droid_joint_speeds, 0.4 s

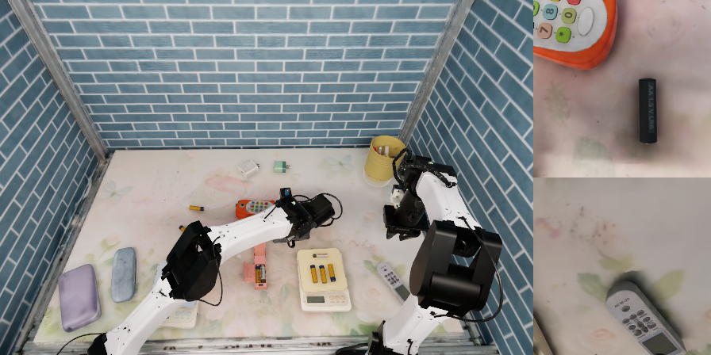R joints -18 96 78 -72 0 -8, 286 -395 133, -1 0 -100, -17 -99 0, 30. L joints -58 144 129 -61 -29 -61, 355 -105 63, 52 10 -85, 12 -99 -4, 29. Camera -143 -31 866, 66 -2 -75, -3 -100 1

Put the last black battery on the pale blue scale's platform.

[0.00, 0.00, 0.00, 0.00, 0.00, 0.00, 0.68, -0.01, 0.09, 0.06, 0.05, -0.04, -0.01, 0.68]
